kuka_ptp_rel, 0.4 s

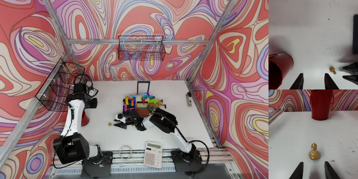R joints 56 136 65 56 -34 -7, 239 203 38, 1 97 -23, 100 -1 -2, 33. L joints 12 79 74 -62 7 11, 309 347 200, 40 -5 -91, -1 -100 5, 33. Camera -123 65 890, 64 -2 -77, -2 -100 1

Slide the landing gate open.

R: PTP_REL {A1 0.02, A2 -0.06, A3 -0.29, A4 0.59, A5 0.14, A6 -0.33}
R: GRIP(34.1)
L: GRIP(33.4)
